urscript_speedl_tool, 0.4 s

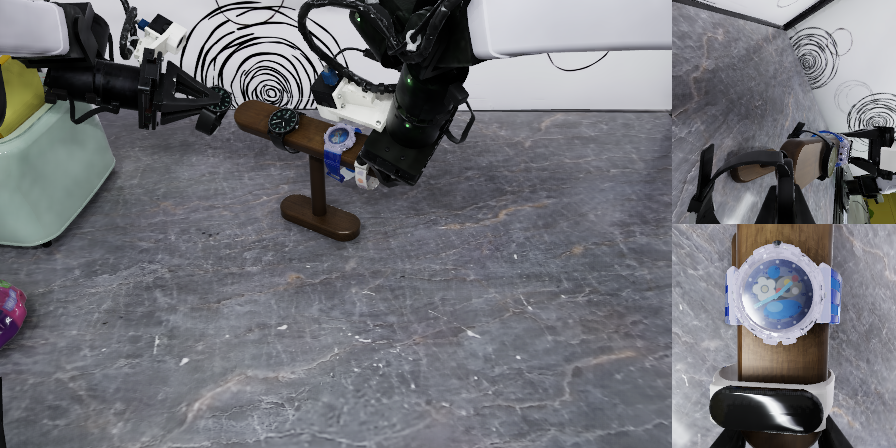R 63 394 569, -11 88 47, 51 -35 79, 45. L -181 380 705, 95 28 14, 31 -84 -45, 9. Camera 541, -1 65 76, 100 2 0

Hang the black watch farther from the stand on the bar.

speedl(in_tool([0.000, 0.000, 0.000, 0.00, 0.00, 0.00]), a=5) # right
rq_move(147) # right
speedl(in_tool([0.000, 0.002, 0.000, 0.00, 0.00, -0.01]), a=5) # left
rq_move(246) # left
